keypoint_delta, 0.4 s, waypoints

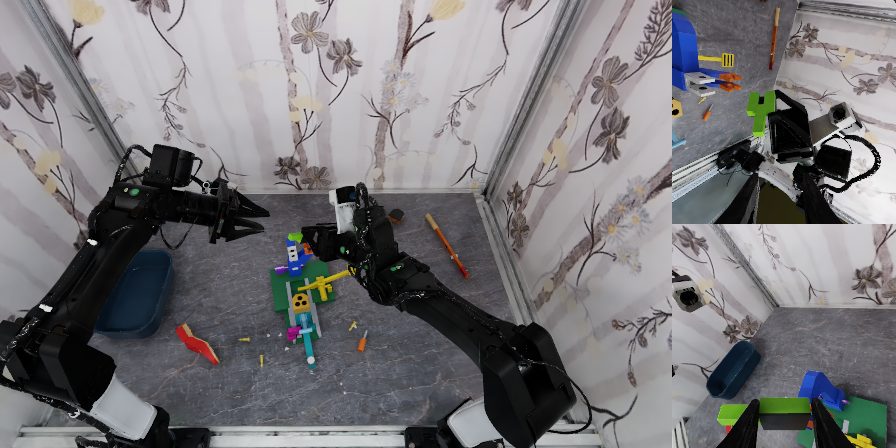R -51 624 496, -73 29 62, 67 51 54, 35. L -154 558 470, 87 46 17, 39 -86 31, 29. Camera 903, 0 77 64, 100 0 0

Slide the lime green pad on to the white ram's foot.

R494479502519490521470453485 L500500500498504499502496502
